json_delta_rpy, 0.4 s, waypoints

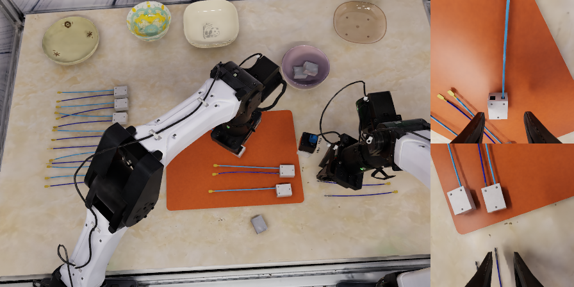R 265 -195 37, 4 43 -90, 96 -27 -8, 26. L 337 -2 45, 1 -1 -100, 84 -55 2, 42. Camera 6 12 853, 37 4 -93, 1 -100 -4

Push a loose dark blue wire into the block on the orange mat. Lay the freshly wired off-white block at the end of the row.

{"right": {"position": {"x": -9.9, "y": -16.1, "z": 8.0}, "rotation": {"roll": 6.0, "pitch": -5.3, "yaw": 5.8}, "grip": 0.27}, "left": {"position": {"x": -4.2, "y": 0.2, "z": -0.2}, "rotation": {"roll": 1.0, "pitch": 1.1, "yaw": -0.5}}}
